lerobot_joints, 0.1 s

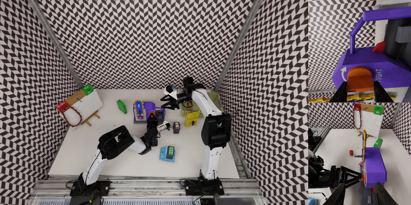R joints 8 114 105 -62 -65 -71, 403 -94 239, 0 92 -40, 100 0 0, 48. L joints -56 131 61 70 -59 95, 397 -25 105, 100 5 -1, -1 8 -100, 38. Camera -111 -40 878, 63 0 -78, -1 -100 0
{"right_j1.pos": 7.9, "right_j2.pos": 114.5, "right_j3.pos": 105.2, "right_j4.pos": -62.2, "right_j5.pos": -65.3, "right_j6.pos": -71.0, "right_grip.pos": 51, "left_j1.pos": -55.8, "left_j2.pos": 131.4, "left_j3.pos": 61.1, "left_j4.pos": 70.3, "left_j5.pos": -58.6, "left_j6.pos": 94.7, "left_grip.pos": 41}

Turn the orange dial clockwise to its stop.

{"right_j1.pos": 7.9, "right_j2.pos": 114.5, "right_j3.pos": 105.2, "right_j4.pos": -62.2, "right_j5.pos": -65.3, "right_j6.pos": -71.0, "right_grip.pos": 51, "left_j1.pos": -55.8, "left_j2.pos": 131.5, "left_j3.pos": 61.2, "left_j4.pos": 70.5, "left_j5.pos": -57.2, "left_j6.pos": 96.8, "left_grip.pos": 38}
